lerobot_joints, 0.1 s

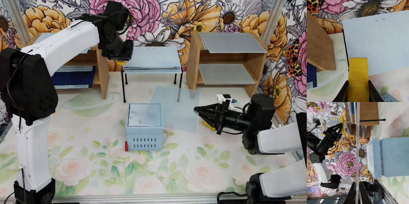R joints -2 71 12 54 -65 90, 257 -159 183, 44 90 -4, -8 -1 -100, 3. L joints -27 111 112 -48 -9 -12, 475 95 259, 66 -15 -73, -21 -98 2, 30. Camera -246 11 664, 75 -3 -66, -3 -100 2
{"right_j1.pos": -2.0, "right_j2.pos": 71.2, "right_j3.pos": 12.0, "right_j4.pos": 53.9, "right_j5.pos": -64.7, "right_j6.pos": 89.5, "right_grip.pos": 4, "left_j1.pos": -26.6, "left_j2.pos": 111.4, "left_j3.pos": 112.0, "left_j4.pos": -48.2, "left_j5.pos": -9.2, "left_j6.pos": -12.0, "left_grip.pos": 33}

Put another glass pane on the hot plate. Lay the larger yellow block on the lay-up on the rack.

{"right_j1.pos": 6.7, "right_j2.pos": 81.7, "right_j3.pos": 17.9, "right_j4.pos": 64.7, "right_j5.pos": -61.9, "right_j6.pos": 90.4, "right_grip.pos": 0, "left_j1.pos": -24.5, "left_j2.pos": 118.7, "left_j3.pos": 123.6, "left_j4.pos": -49.0, "left_j5.pos": -4.5, "left_j6.pos": -5.2, "left_grip.pos": 17}
